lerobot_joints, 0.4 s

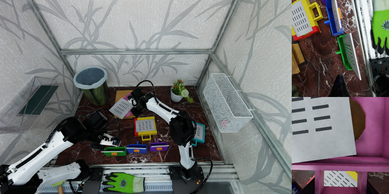R joints 38 115 99 -51 -2 -8, 372 -3 139, 28 28 -92, 72 -69 1, 64. L joints -45 61 67 -79 8 58, 125 147 218, 11 -29 -95, -96 22 -17, 0. Camera -116 -58 893, 64 -1 -77, -1 -100 0
{"right_j1.pos": 38.3, "right_j2.pos": 115.0, "right_j3.pos": 99.4, "right_j4.pos": -51.1, "right_j5.pos": -2.5, "right_j6.pos": -7.6, "right_grip.pos": 70, "left_j1.pos": -45.0, "left_j2.pos": 61.1, "left_j3.pos": 67.4, "left_j4.pos": -79.4, "left_j5.pos": 7.9, "left_j6.pos": 58.0, "left_grip.pos": 0}

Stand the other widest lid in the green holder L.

{"right_j1.pos": 39.9, "right_j2.pos": 119.8, "right_j3.pos": 105.5, "right_j4.pos": -52.0, "right_j5.pos": -3.8, "right_j6.pos": -8.6, "right_grip.pos": 55, "left_j1.pos": -45.0, "left_j2.pos": 61.1, "left_j3.pos": 67.4, "left_j4.pos": -79.4, "left_j5.pos": 7.9, "left_j6.pos": 58.0, "left_grip.pos": 0}
